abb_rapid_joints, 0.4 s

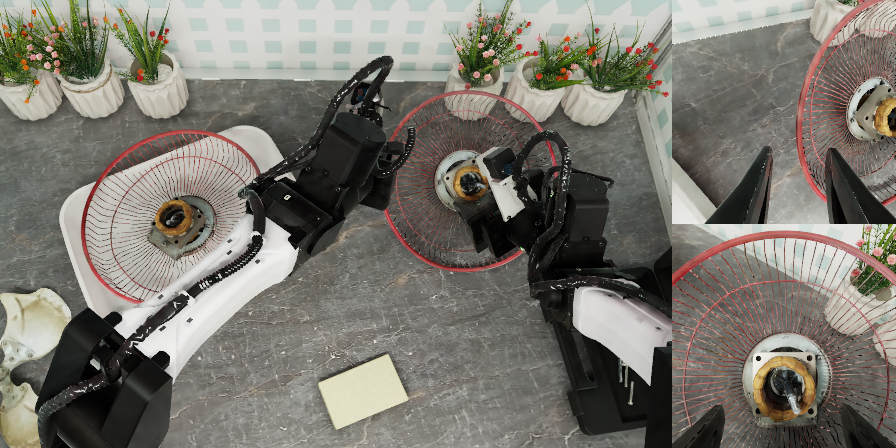R joints 1 107 54 21 -20 -23, 486 -238 99, 79 36 -50, 50 -85 18, 80. L joints -39 130 110 -16 -8 -14, 513 -74 156, 71 -38 -60, -39 -91 12, 33. Camera 72 1 867, 43 -3 -90, -2 -100 2
T_ROB_R: MoveAbsJ [0.9,106.6,54.2,20.8,-20.3,-23.4], vmax, fine, tool0;
T_ROB_R: g_MoveTo 80.1;
T_ROB_L: MoveAbsJ [-39.5,130.3,110.3,-15.9,-7.6,-14.2], vmax, fine, tool0;
T_ROB_L: g_MoveTo 32.6;

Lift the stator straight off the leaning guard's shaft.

T_ROB_R: MoveAbsJ [1.7,106.8,55.8,21.8,-19.6,-23.0], vmax, fine, tool0;
T_ROB_R: g_MoveTo 80.4;
T_ROB_L: g_MoveTo 33.0;
